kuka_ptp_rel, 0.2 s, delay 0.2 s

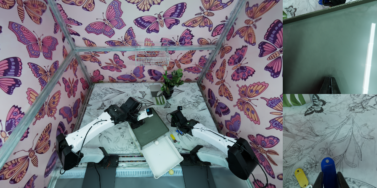R joints 34 64 31 -27 25 34, 255 -218 86, 62 -8 -78, -13 -99 0, 22. L joints -48 72 69 -54 17 26, 177 36 223, 13 -58 -80, -98 -21 -1, 0. Camera -153 47 902, 64 0 -77, -1 -100 -1

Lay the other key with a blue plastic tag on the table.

R: PTP_REL {A1 -0.80, A2 4.75, A3 -1.67, A4 5.16, A5 -0.29, A6 -0.27}
R: GRIP(18.3)
